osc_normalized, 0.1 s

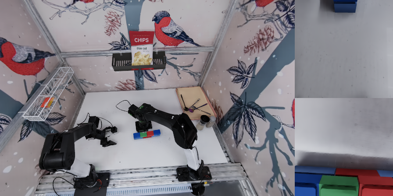R 258 -13 89, 1 1 -100, 11 -99 -1, 0. L 237 196 42, 5 -67 -74, -100 -9 1, 71. Camera -125 -28 871, 66 -2 -75, -5 -100 -2

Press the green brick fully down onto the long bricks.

[0.002, 0.004, -0.028, 0.005, -0.004, 0.001, 1.00, 0.000, 0.000, 0.000, 0.000, 0.000, 0.000, -0.60]
